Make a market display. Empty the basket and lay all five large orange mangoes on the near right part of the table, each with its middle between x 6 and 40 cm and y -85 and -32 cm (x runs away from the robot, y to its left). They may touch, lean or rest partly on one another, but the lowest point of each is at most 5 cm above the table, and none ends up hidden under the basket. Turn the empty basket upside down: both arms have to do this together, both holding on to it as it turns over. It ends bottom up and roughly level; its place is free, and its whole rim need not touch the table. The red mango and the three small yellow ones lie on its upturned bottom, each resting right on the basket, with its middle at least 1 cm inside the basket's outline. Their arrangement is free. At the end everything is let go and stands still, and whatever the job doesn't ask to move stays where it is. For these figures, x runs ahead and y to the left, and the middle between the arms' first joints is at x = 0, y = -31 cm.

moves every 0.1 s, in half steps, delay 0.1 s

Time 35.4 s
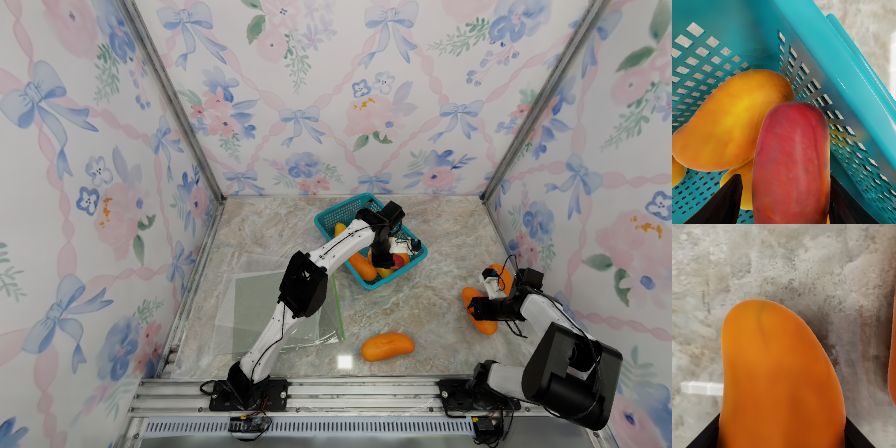C551 R616713336490593534599510502065 L545700374534594510494513401058

R504498509504500497527 L496522498497500505491
R503498506503500499517 L498506499499500502491
L498494499500500500491
R500496500 L500482500500500500491
R500492500 L500472500500500500491
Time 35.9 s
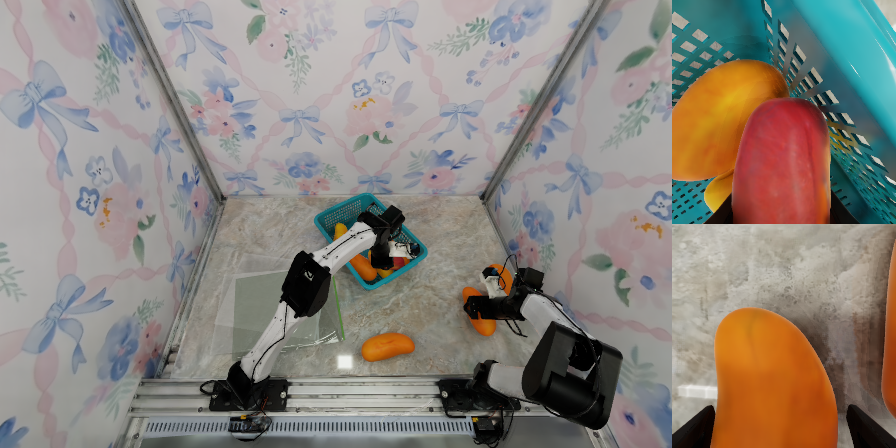C551 R616713337490593536600509502091 L544704373531595508493511401042

R505454496 L496434503506500494491
R507414490 L494400503511500488491
R509384491502498496500 L491374504513498484495
R506374494505496496500 L490342506518494480495
R495420484 L495354504518496480495
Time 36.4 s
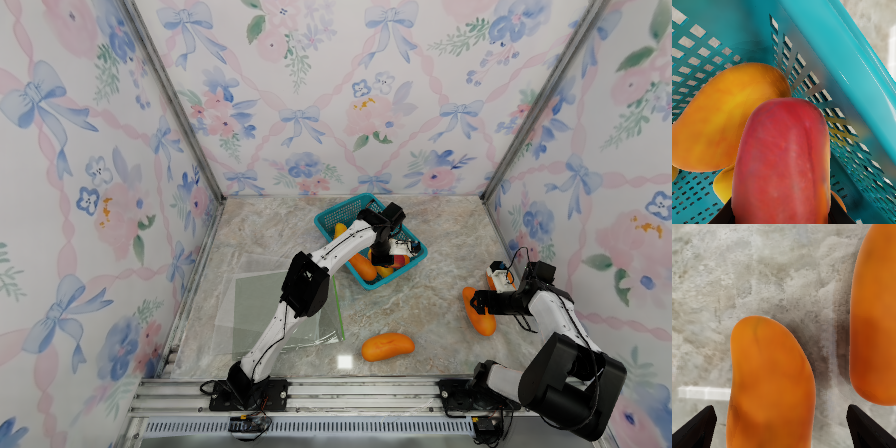C551 R619701338492592539600507502091 L544699373532594510494512401040

R490434476495494502500 L489358508518490480506
R489432478495494502500 L479370509518484480500
R482412495499492497500 L456388519509478487500
R475402512506492494500 L433400532504476493500
R455420524503492495500 L414418545503474495500
